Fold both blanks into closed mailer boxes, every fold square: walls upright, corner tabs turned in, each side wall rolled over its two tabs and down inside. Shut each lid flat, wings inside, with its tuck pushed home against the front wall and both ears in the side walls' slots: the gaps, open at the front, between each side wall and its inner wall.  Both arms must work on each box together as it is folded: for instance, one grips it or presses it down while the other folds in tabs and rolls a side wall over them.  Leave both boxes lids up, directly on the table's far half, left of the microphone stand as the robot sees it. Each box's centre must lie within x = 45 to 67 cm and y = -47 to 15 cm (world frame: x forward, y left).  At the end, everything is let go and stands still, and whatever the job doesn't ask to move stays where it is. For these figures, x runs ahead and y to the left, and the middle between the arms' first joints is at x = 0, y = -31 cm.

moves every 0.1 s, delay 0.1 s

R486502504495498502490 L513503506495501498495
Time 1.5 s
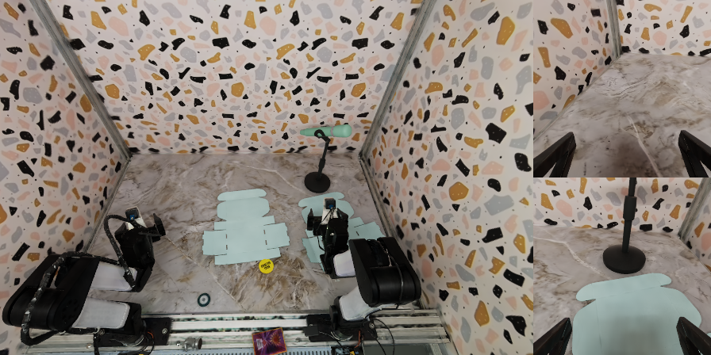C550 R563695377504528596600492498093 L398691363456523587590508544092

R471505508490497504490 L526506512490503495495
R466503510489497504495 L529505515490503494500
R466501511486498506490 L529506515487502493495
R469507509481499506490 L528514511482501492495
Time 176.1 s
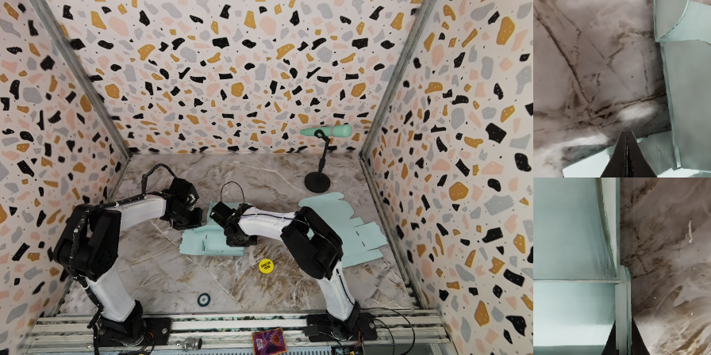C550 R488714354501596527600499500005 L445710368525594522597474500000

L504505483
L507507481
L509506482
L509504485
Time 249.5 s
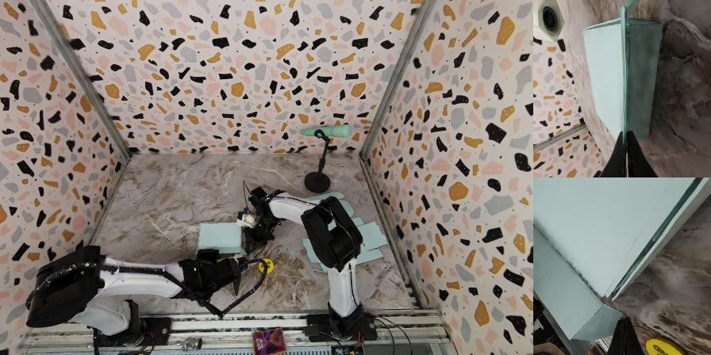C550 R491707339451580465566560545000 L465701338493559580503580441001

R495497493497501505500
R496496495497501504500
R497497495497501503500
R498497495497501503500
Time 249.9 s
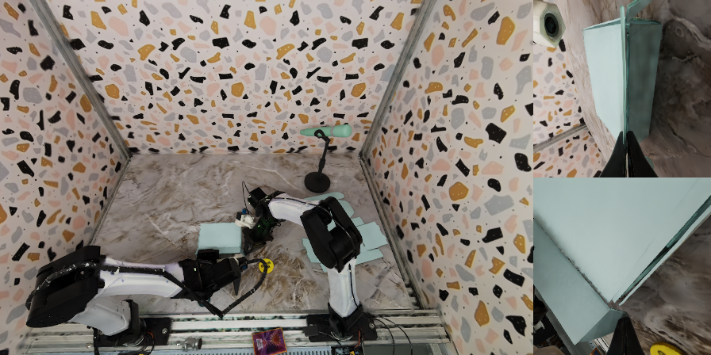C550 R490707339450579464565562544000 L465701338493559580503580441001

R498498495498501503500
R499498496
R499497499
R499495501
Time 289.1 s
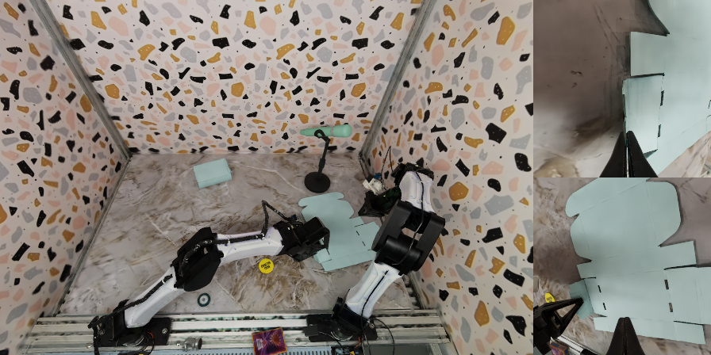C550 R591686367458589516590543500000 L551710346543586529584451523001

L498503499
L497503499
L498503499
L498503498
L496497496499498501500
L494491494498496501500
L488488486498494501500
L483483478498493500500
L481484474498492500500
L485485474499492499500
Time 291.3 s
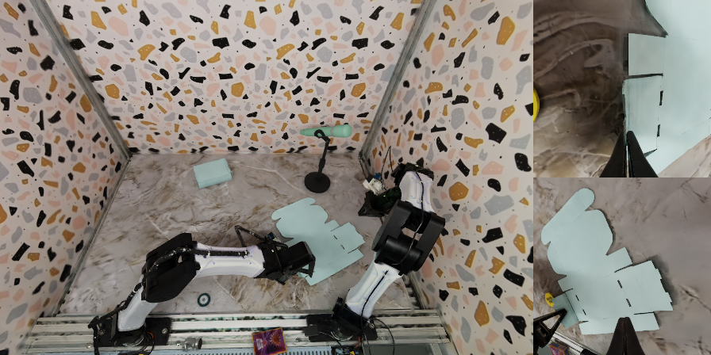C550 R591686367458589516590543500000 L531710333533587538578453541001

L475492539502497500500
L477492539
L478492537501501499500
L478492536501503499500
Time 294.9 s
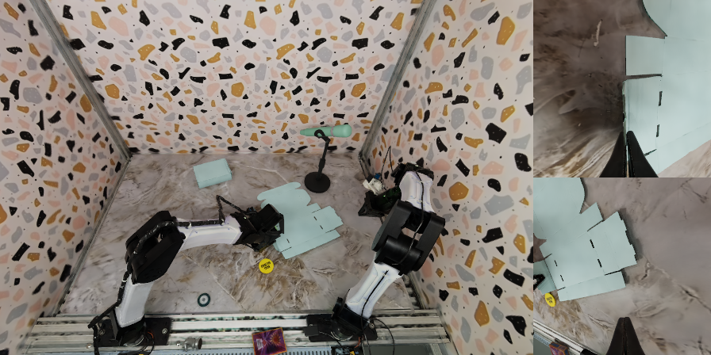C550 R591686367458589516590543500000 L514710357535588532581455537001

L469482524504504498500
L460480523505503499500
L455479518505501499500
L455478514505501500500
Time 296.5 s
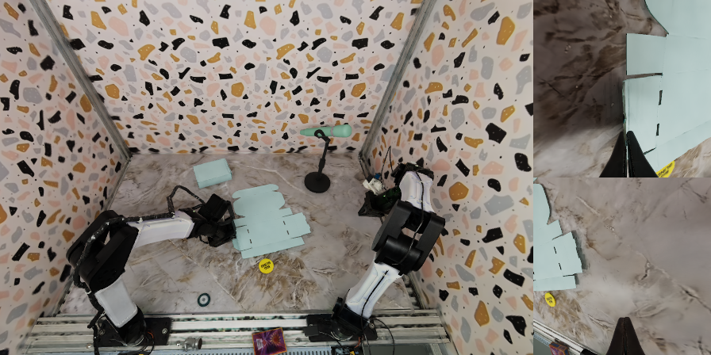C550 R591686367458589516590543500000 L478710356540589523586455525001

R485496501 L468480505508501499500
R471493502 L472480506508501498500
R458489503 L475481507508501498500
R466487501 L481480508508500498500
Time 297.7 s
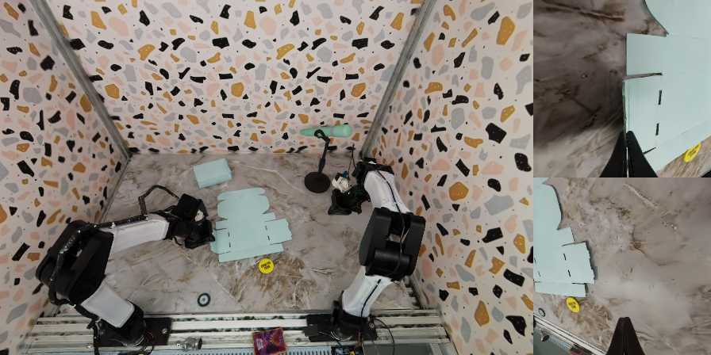C550 R560686368458590510590543502000 L459710354542588520587454520001

R459497509504504500500 L475485507508501499500
R462498509505505500500 L477486506508501499500
R462498511505506499500 L477486506508501499500
R462498512505506499500 L478486506508502500500
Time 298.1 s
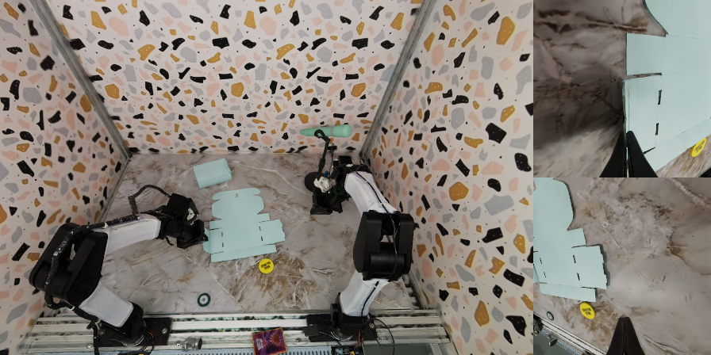C550 R545687368457590509590543502000 L453710354544588520586453517001

R463496515506506499500 L478486506507501500500
R464498517505506500500 L478486505507502500500
R464500520505506500500 L478486505507502500500
R465502523505505500500 L478486504507502500500
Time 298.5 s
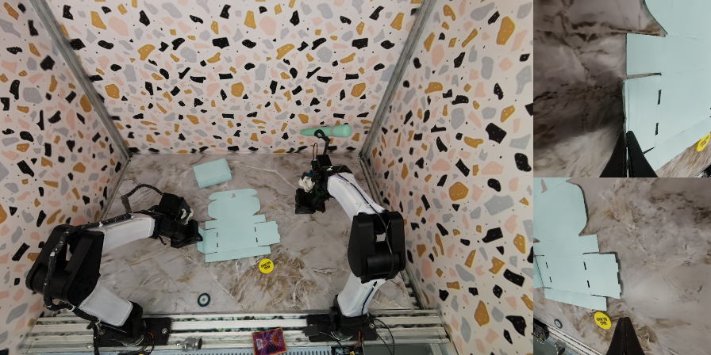C550 R532688369458590510591542502000 L448710355545587519586452515001

R463503527505505500500 L480486503507502501500
R462502530506505500500 L481486503507502501500
R462501531506505500500 L483486503507502501500
R461501531506505501500 L484486504507502500500
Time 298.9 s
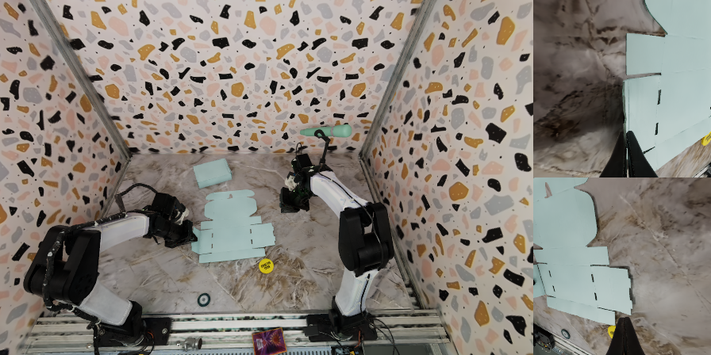C550 R520691374459591509591541502000 L444710354546587518587452512001

R460501530506504501500 L485486504507502500500
R462501529506504501500 L486486504507502500500
R460500529506504501500 L487486504506502501500
R460500529506504501500 L488486503506503500500
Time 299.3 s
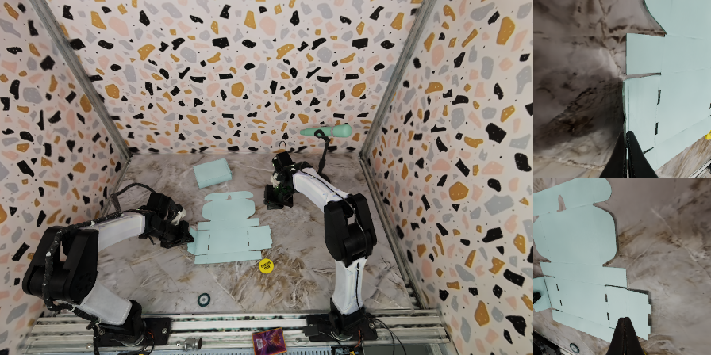C550 R507694379460591509591541502000 L441710353547587516587451510001

R460500528506504502500 L488486503506503500500
R460501527506504502500 L490487503506503500500
R459501527505504501500 L493489503506503501500
R459501527505504501500 L495490503505502501500
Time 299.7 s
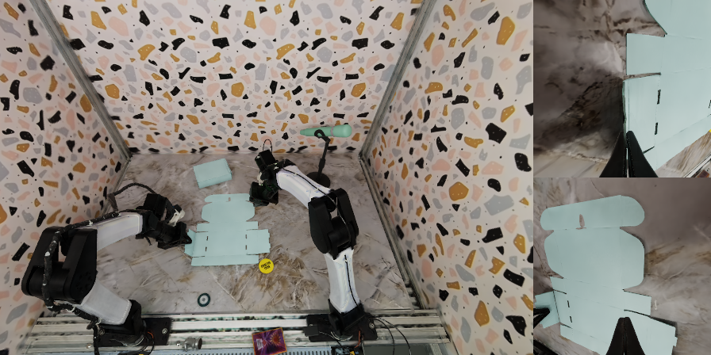C550 R494696384459591511591541502000 L440710352548587514587451506001

R463504523505504501500 L495492503505502500500
R471507516503504501500 L496493503505501500500
R478508514503504501500 L496494503504501500500
R482505514503504501500 L496494504504500500500
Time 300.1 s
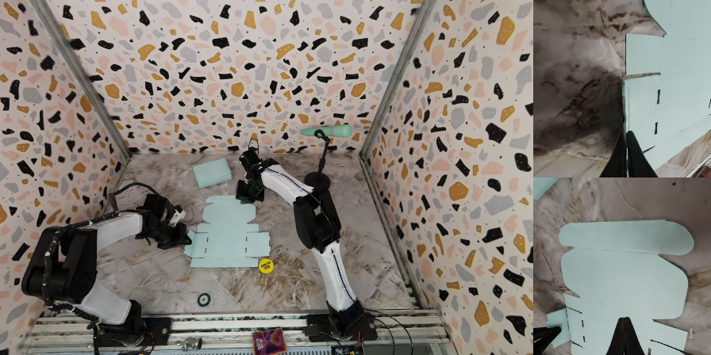C550 R483699388459591511591541502000 L440710351549586513587451503001

R486505513504503501500 L496494504504499500500
R487503512505503501500 L495494504504499501500
R489503511505502501500 L495494504504499501500
R489502512505502502500 L495494504504499501500
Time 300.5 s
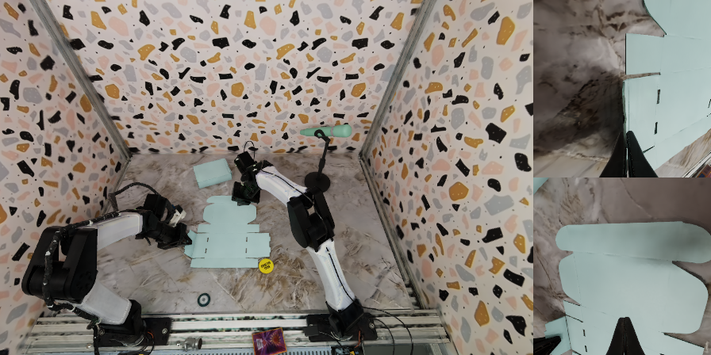C550 R481703388461591511592539500000 L440710351549586513587450503001

R488502513506502503500 L495494504504499501500
R488501514506502503500 L495494504504499501500
R488502513506502503500 L496494504503499501500
R490501512506502502500 L498495503503499500500
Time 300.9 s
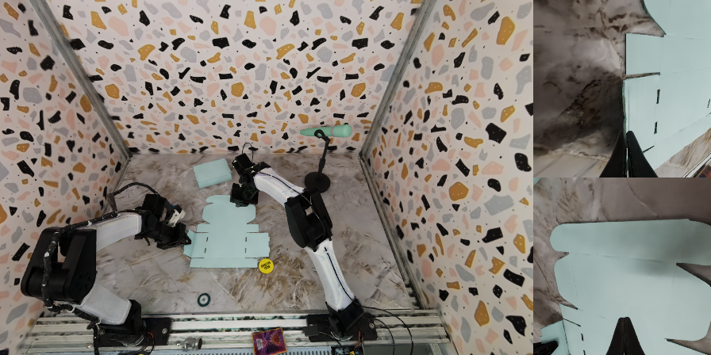C550 R479705388461591511592540500000 L439709352549586515587450502001

R491499512505502502500 L498498502
R493497512505502502500 L499499502
R494496512505502502500 L499500502
R494495512505502502500
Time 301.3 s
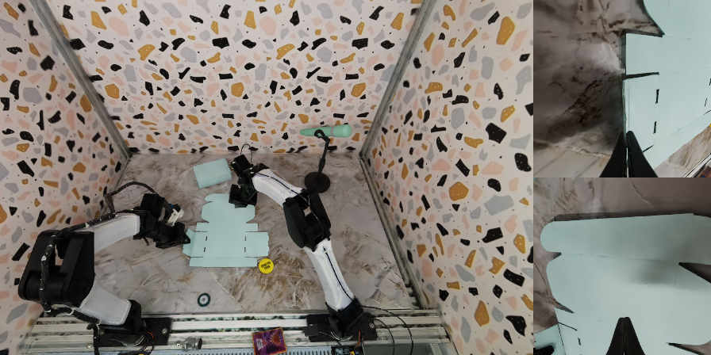C550 R478706388461591511592539500000 L439708352549586516587450502001

R494495512506502503500
R495495511505502502500
R496497507504501502500
R498498504
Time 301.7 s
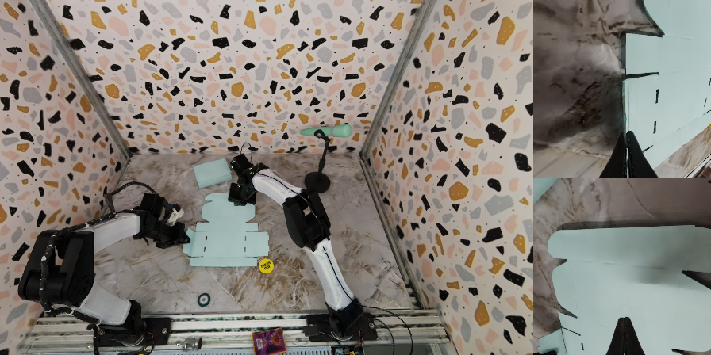C550 R477705391460590515591541500000 L439708352549586516587450502001

R499499502
hold
hold
R501501498
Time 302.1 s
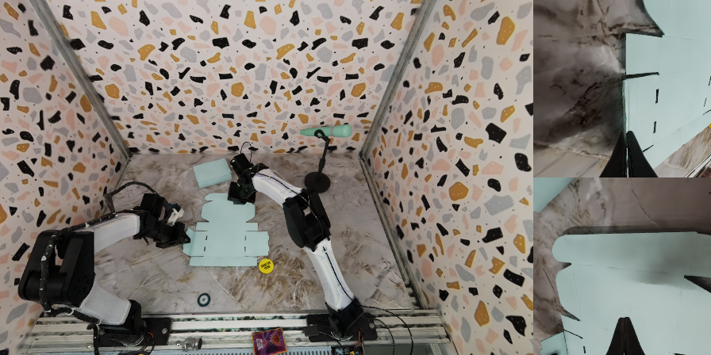C550 R477704391459590516591542501000 L439708352549586517587450502001

R501501498
R501501498
R501501498
R501501498
R501501498
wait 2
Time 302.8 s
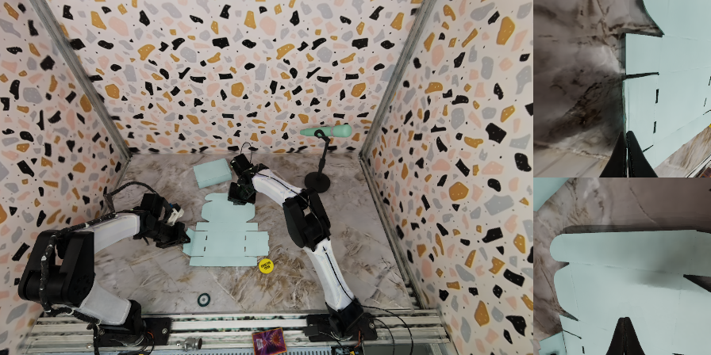C550 R477705391459590516591541500000 L439708352549586517587450502001

R500498500
R500498500
R500498500 L498501501
R500498500 L496503502
R500498500 L494504503
R500498500 L493505503
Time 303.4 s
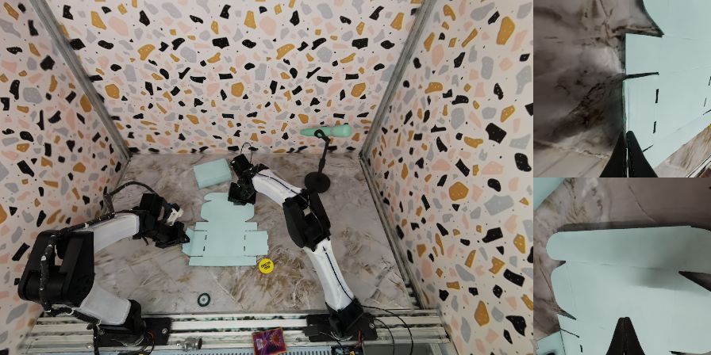C550 R477705391459590516591541500000 L438708353548586518587450502001

R500498500 L496505502
R499497500 L499504501
R499497500 L501502501499502500514
R499497500 L502502501499501500512
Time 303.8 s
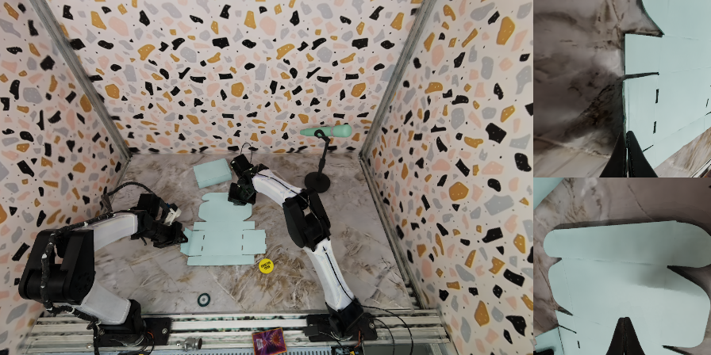C550 R477705391459590516591541500000 L436709353548586518587451502004

R499497500 L502502501499501500508
R499497500 L502502501
R500497500 L502501501
R500497501 L501500501
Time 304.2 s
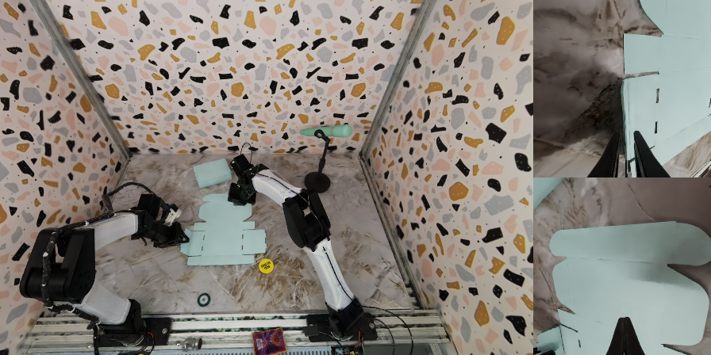C550 R477705391459590516591541500000 L436710353548586516587451503012

R500497501 L501498502501501500512
R500497501 L501498502501501500512
R500498501 L501498502501500500506
R500498501
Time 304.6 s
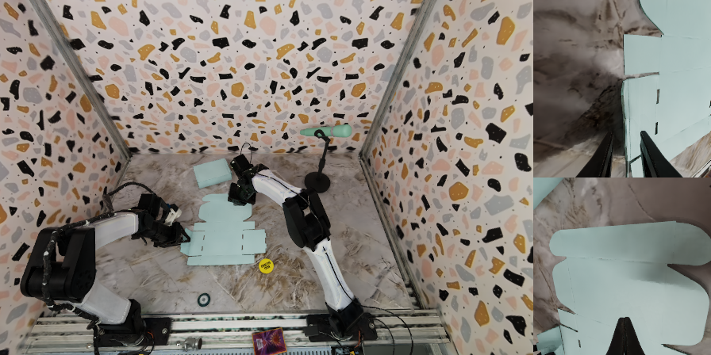C550 R477705391459590516591541500000 L436710353548586517587451502024

R500497501
R500498501
R500498501 L493487497
R500498501 L486474495
R500498500 L485472494
R499498500 L488472500500500501508
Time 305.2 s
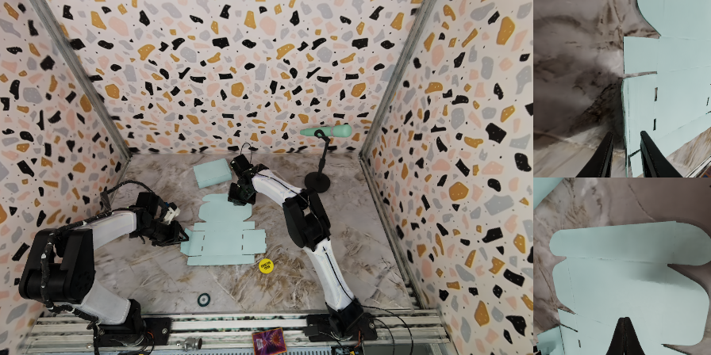C550 R477705391459590516591541500000 L434705354547586518587451502024

R499498500 L495479504498501502508
R497506503 L504490515497501506509
R494514506 L510501524496501509505
R493519507 L513510524495500510500
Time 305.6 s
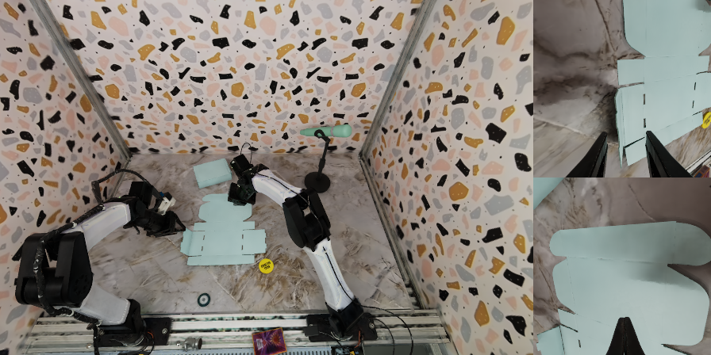C550 R477705391459590516591541501000 L434699360545587519589455499035

R492524508500499500500 L512511528495498512505
R492531508 L508507533496496514505
R493533506497499498500 L505504528498496512500
R496535502497499498500 L504504527498495512505
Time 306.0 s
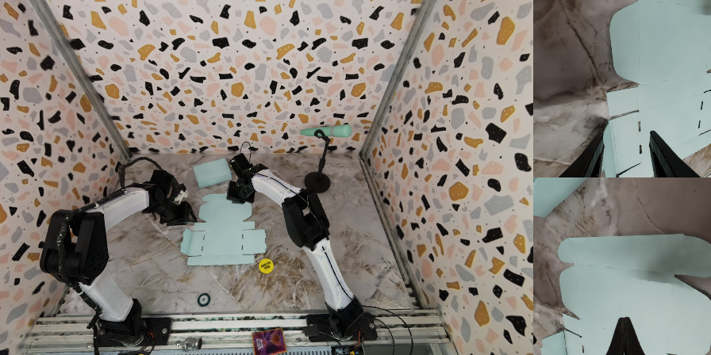C550 R475706394458589518590543502000 L441701372535592517593465498040

R498533499497499498500 L504506526496495514505
R499529498497499498500 L503506524496496512500
R501535496496499498500 L505507526496496513505
R503541494496499497500 L503508523496496514505
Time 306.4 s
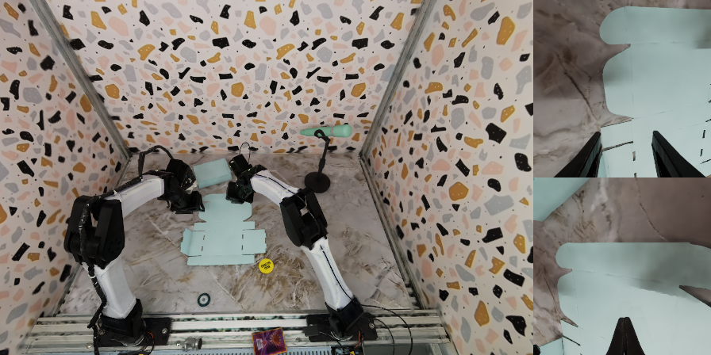C550 R474707395457588519590544502000 L444702382525595517597474499047

R504542493495499497500 L502507520496496512500
R503538494495499497500 L501515507496497509500
R502531496496499497500 L497522495496496507500
R501530496496499498500 L495523492496496506500
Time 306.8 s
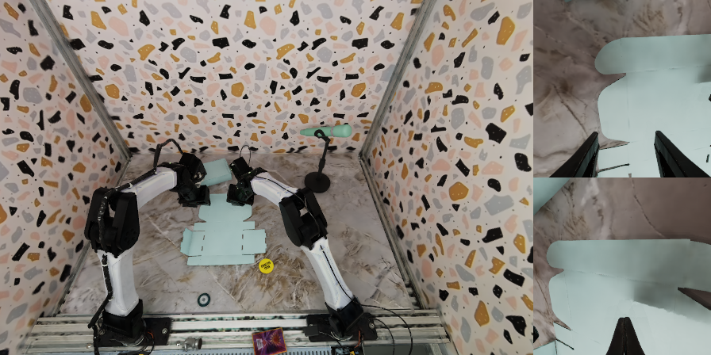C550 R474710394457588519590543503000 L447704388517597517598482500049

R502531496496499497500 L496519493497497504500
R502531496496499497500 L496515494497498503500
R503529494495499497500 L495516495497498503500
R503520495496500498500 L495519495498498503500
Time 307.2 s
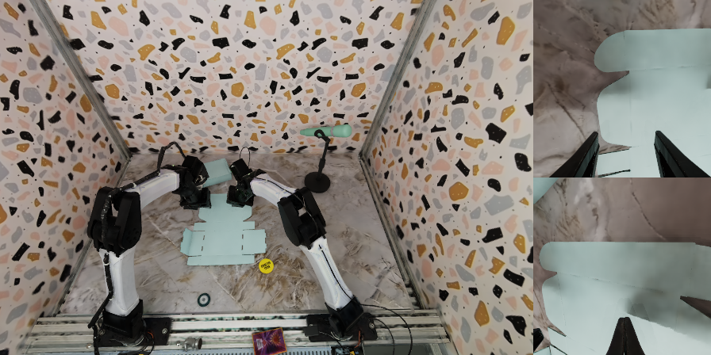C550 R475715394458589517591542502000 L447706388516597516599484501049

R502509497 L495522494497498503500
R502509497 L495521494497498502500
R502509497 L496519495498498502500
R502509497 L496518495498498502500
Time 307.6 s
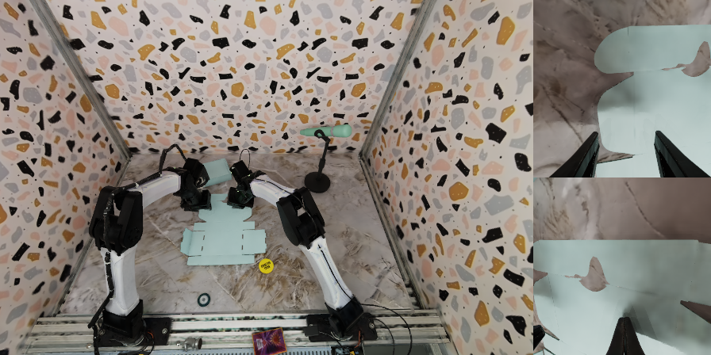C550 R474715394457589517590543502000 L447710388516598516599484501049

R502509497 L496516495498498502500
R502508497 L496516495498498502500
R503508497 L496516494497498502500
R502508497 L496515494497498502500
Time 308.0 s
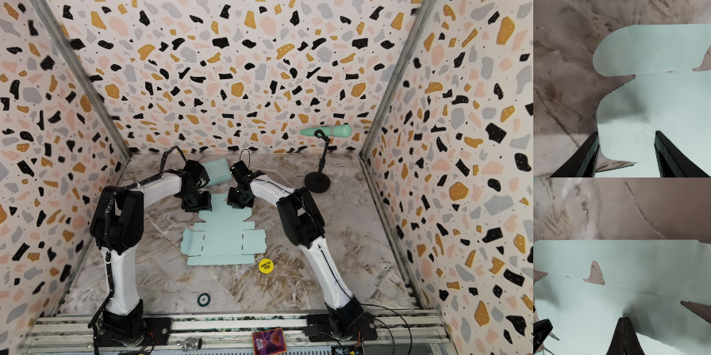C550 R474715394457589517590543502000 L447712388516597516599484501049

R502508497 L496513494497498502500
R503508497 L495511494497498502500
R503508497 L496510493497498502500
R502508497 L495510493497498502500
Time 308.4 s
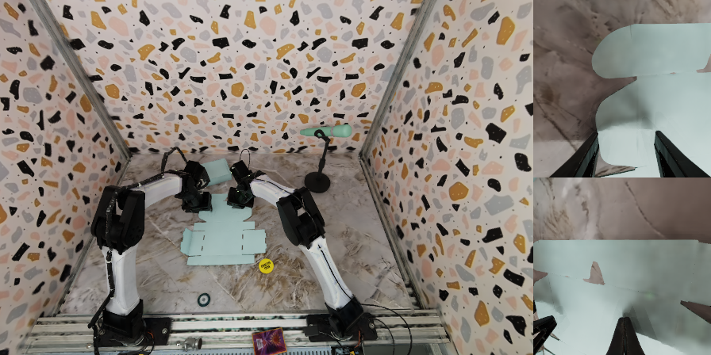C550 R474715394457589517590543502000 L447713388515598516599484501049

R502508497 L496509494498498502500
R503508497 L497507495
R503508497 L497507495
R503508497 L497507495
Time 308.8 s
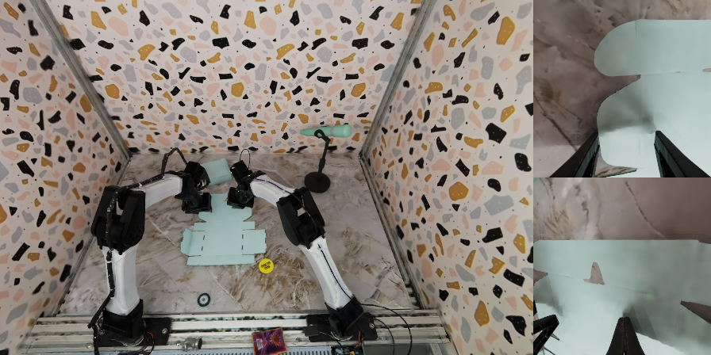C550 R474715394457589517590543502000 L447714387515598516599485502049

R502508497 L497507495
R502508497 L497507495
R502508497 L497507495
R502508497 L497507495
R503508497 L497507495
R503508497 L497506495
R502508497 L497507495
R502508497 L501505499498499501500
R503508497 L505503503498498501500
R503508497 L507503503498498501500
R503508497 L509503503
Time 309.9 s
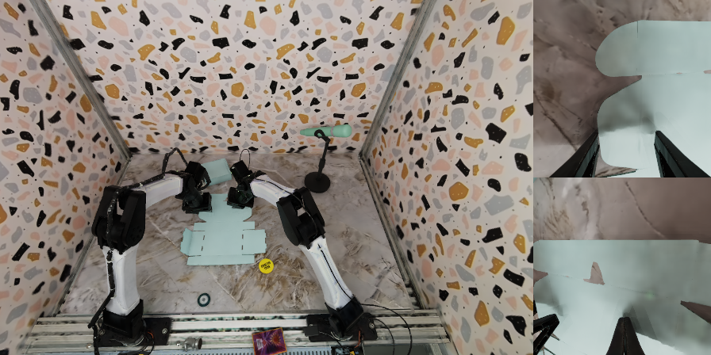C550 R474715394457589517590543502000 L447714388513598516599486504049

R502508497 L507503501499499500495
R503508497 L505502500499500500495
R503508497 L505501499499500499494
R503508497 L506499499
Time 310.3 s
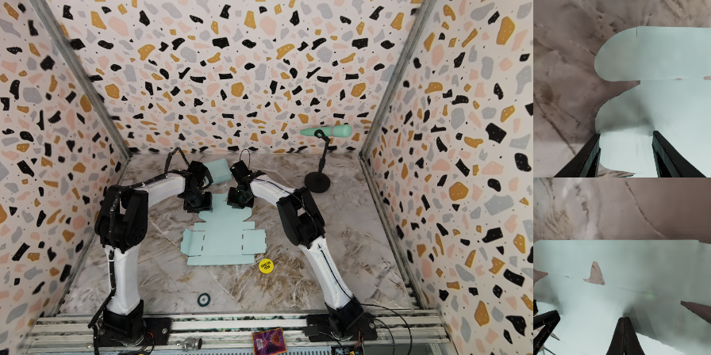C550 R474715394457589517590543502000 L447714388511598516599488506044

R502508497 L506497499499501498495
R502508497 L506495499
R503508497 L506492499498501497494
R503508497 L507489499499501497500
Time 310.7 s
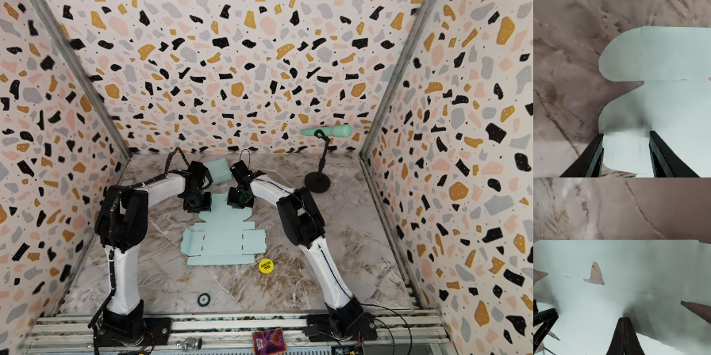C550 R474715394457589517590543502000 L447714388509598516599490506038

R503508497 L508485499499501496495
R503508497 L509482499499501496500
R502508497 L510483500499501496500
R503508497 L510485500499501495500
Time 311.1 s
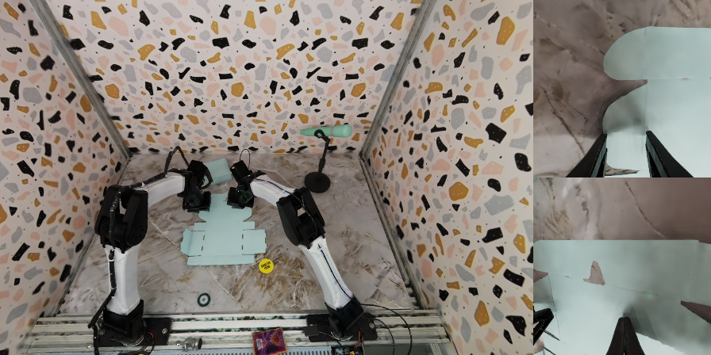C550 R474715394457589517590543502000 L446713388509599515599490506033

R502508497 L510487500500502496500
R503508497 L510489500500502496500
R502508497 L509489500500502496500
R503508497 L509489500500502496500
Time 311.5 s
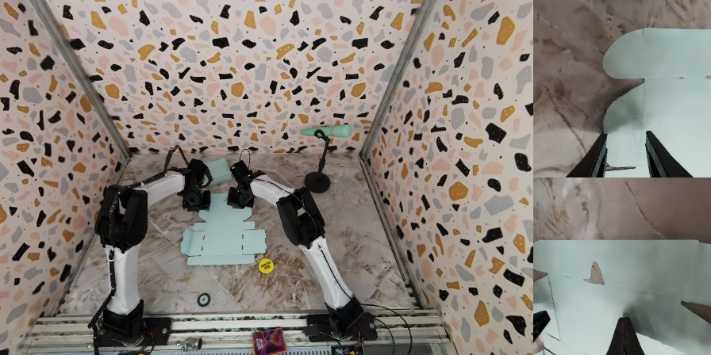C550 R474715394457589517590543502000 L446712388509599514599490506033

R503508497 L509491500500501496500
R503508497 L508493500501501496500
R503508497 L508494500501501497500
R503508497 L507495500501501497500
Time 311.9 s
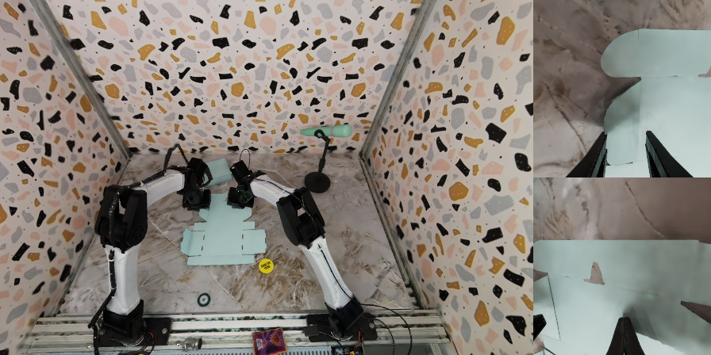C550 R474715394457589517590543502000 L447711388510599514599489506033

R503508497 L507495500501501497500
R503508497 L507495500501501497500
R503508497 L506496500501501497500
R503508497 L506496500501501497500
R503508497 L506496500
R502508497 L505499500
R503508497
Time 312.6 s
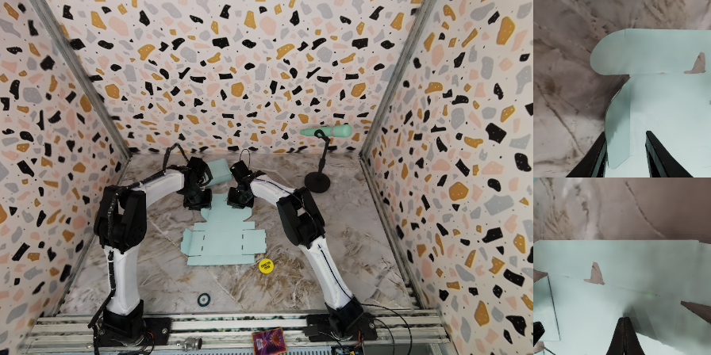C550 R474715394457589517590543502000 L452709387517598513598482503033

R503508497 L486502504501497505500
R502508497 L480503506501496506500
R503508497 L500500500500500500500
R503508497 L500500500500500500500
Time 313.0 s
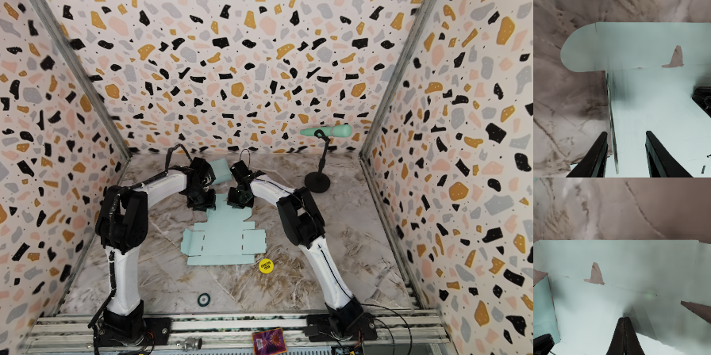C550 R474715394457589517590543502000 L453709388518597513598481503033

R503508497 L503500499
R502508497
R503508497
R507493497 L500501500500500504500
R511479497 L499502500500500508500
R510478497 L499502500500500508500
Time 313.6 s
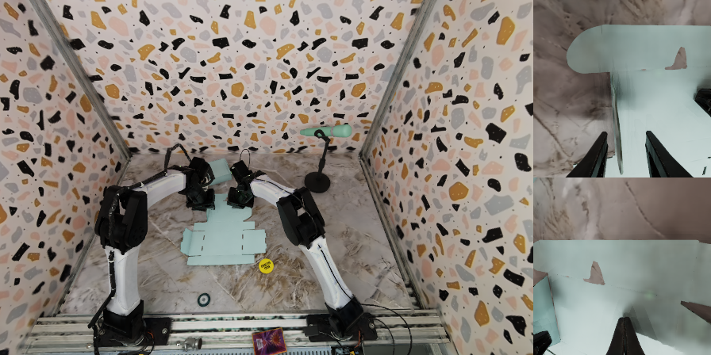C550 R474715394457589516590543502000 L453709388518597514598482503033

R511469495 L497503500500500511500
R514460496 L494507499498499513500
R521453488502494496514 L492509499498498516500
R527446481505487495507 L491512499497498517500
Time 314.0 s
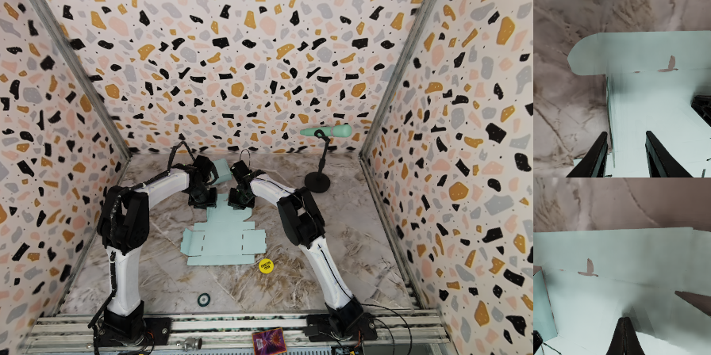C550 R476715391460591512592540502003 L454706389511598517599489502033

R524445484507488496500 L491516496496498515500
R524445485510485496500 L489518495495498515500
R523445489513482496505 L488517496496498516500
R526447486514479495508 L489515498496498518500
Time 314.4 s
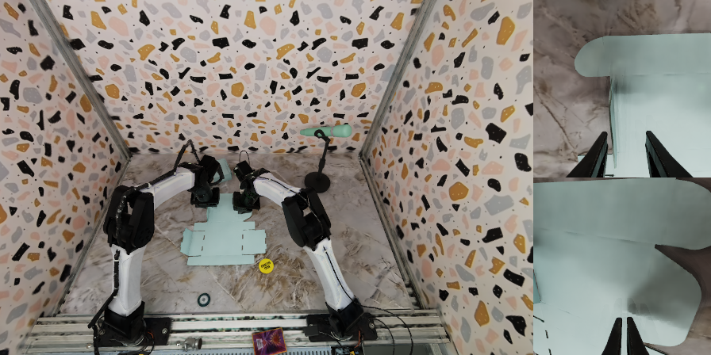C550 R483712383466594505593533517006 L454707389501599516600499503033

R527446486515478495506 L489515497496498519500
R528446486515477495507 L490514496496499516487
R528447485515477494505 L488514494496499512487
R528449485515476494507 L488513494496499509483
